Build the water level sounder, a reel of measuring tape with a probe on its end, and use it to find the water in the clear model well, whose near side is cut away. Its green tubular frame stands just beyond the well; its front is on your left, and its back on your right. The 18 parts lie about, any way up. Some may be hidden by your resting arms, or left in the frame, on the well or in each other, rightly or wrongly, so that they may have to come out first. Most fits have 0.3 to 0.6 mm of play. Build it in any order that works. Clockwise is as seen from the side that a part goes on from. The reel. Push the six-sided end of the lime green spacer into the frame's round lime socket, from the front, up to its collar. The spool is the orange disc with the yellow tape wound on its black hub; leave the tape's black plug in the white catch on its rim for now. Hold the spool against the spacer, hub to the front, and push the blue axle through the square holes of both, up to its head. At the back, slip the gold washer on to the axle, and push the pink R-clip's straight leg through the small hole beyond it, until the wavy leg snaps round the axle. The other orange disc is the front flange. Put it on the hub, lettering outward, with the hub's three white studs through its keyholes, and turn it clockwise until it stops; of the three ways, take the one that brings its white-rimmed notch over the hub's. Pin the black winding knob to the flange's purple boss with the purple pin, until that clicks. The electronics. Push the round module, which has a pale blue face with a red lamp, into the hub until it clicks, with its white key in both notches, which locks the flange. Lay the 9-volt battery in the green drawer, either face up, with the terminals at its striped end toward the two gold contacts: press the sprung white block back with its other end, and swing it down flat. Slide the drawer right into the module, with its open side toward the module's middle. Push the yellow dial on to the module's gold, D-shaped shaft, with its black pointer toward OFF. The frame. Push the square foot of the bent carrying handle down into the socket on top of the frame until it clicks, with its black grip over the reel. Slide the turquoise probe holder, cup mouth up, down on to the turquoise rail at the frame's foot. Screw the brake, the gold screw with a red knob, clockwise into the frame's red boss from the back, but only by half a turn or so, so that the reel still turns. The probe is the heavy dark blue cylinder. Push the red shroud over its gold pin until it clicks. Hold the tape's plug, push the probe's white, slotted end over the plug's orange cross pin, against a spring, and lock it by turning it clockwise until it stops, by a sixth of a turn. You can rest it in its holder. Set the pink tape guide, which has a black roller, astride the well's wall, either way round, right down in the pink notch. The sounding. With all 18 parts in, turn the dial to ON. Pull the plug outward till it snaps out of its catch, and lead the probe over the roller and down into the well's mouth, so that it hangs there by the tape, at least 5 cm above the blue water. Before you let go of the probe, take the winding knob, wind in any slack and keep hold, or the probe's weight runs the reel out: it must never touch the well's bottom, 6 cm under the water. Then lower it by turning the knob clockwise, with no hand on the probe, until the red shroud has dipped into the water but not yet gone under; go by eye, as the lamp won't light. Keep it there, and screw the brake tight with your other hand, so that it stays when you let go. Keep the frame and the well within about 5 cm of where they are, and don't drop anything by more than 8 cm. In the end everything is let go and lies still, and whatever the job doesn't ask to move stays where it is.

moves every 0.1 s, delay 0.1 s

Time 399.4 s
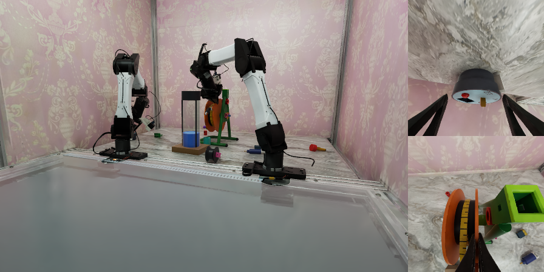C511 R516517552534570563590497456005 L396560575463593503499502400093

L501508498
L501504499
hold
hold
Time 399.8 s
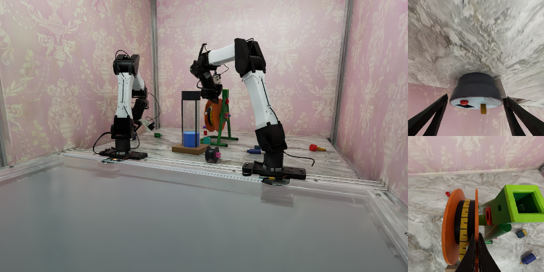C511 R516517552534570563590497456005 L396562575465594502499501400093

L500500500500500500460
L500500500500500500460
L500500500500500500460
L500500500500500500460
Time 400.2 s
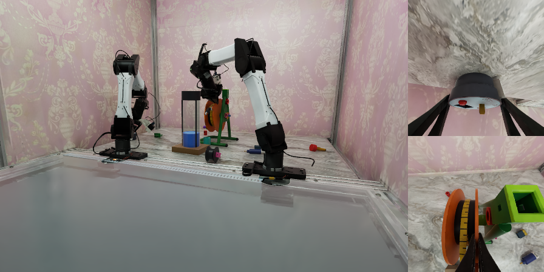C511 R516517552534570563590497456005 L396562575465594502499501400082

L500500500500500500460
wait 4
L500489500
L500479500
L511466500500502495490
L522453501501505490490
